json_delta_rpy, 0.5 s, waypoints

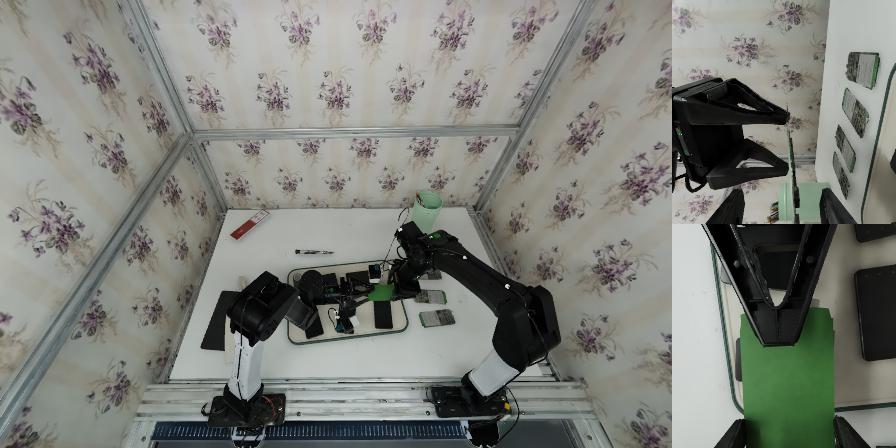R 274 -117 142, -1 36 -93, 100 0 -2, 50. L 271 -47 136, 0 -100 0, 1 0 -100, 45. Camera -123 60 899, 67 -2 -75, -4 -100 -1

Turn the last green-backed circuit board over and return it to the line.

{"right": {"position": {"x": 0.0, "y": 0.0, "z": 0.1}, "grip": 0.50}, "left": {"position": {"x": 2.8, "y": -5.4, "z": -6.8}, "rotation": {"roll": 0.5, "pitch": 1.4, "yaw": 0.0}}}
